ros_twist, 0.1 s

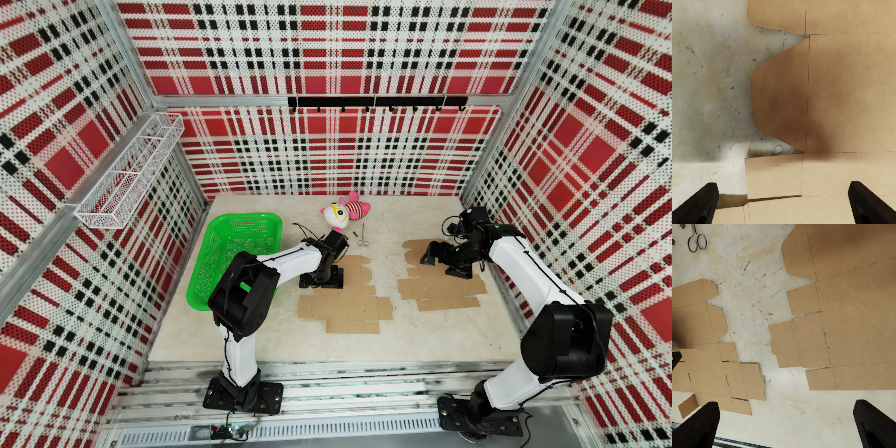R 353 -214 153, 22 34 -91, -10 -92 -37, 87. L 330 131 36, 19 0 -98, 6 -100 2, 86. Camera -119 70 855, 66 3 -75, 7 -100 2

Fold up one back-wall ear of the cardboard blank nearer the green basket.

right_twist: {linear: {x: 0.000, y: 0.000, z: 0.000}, angular: {x: 0.00, y: 0.00, z: 0.00}}
right_gripper: {position: 0.087}
left_twist: {linear: {x: -0.019, y: 0.010, z: -0.062}, angular: {x: 0.07, y: 0.12, z: 0.00}}
left_gripper: {position: 0.087}
